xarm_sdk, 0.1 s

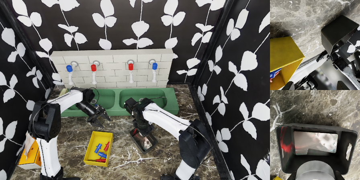R 233 -127 135, 8 -10 -99, -80 -60 0, 48. L 294 94 122, -36 -70 -62, 38 -71 59, 56. Camera -143 -71 889, 67 -1 -74, -1 -100 0
right.set_servo_cartesian([232.9, -126.9, 134.8, -179.9, -7.5, -53.4])
right.set_gripper_position(428)
left.set_servo_cartesian([293.8, 93.8, 121.7, 136.2, 31.4, 1.7])
left.set_gripper_position(500)

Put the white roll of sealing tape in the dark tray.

right.set_servo_cartesian([232.6, -128.5, 129.9, -180.7, -8.0, -53.6])
right.set_gripper_position(21)
left.set_gripper_position(506)
